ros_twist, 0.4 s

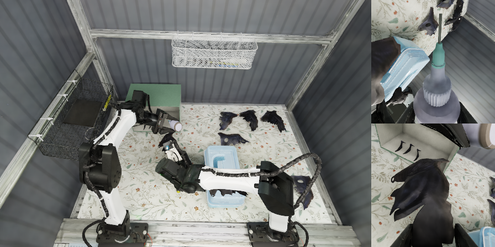R 281 88 158, 86 12 -49, 30 -91 30, 46. L 388 100 236, 7 -89 -44, 64 -30 71, 43. Camera -114 58 877, 62 -1 -78, -1 -100 1

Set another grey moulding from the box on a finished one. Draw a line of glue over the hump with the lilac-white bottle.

right_twist: {linear: {x: -0.003, y: -0.062, z: 0.019}, angular: {x: -0.20, y: 0.33, z: 0.26}}
right_gripper: {position: 0.035}
left_twist: {linear: {x: 0.015, y: -0.012, z: -0.044}, angular: {x: 0.04, y: -1.09, z: -0.31}}
left_gripper: {position: 0.038}
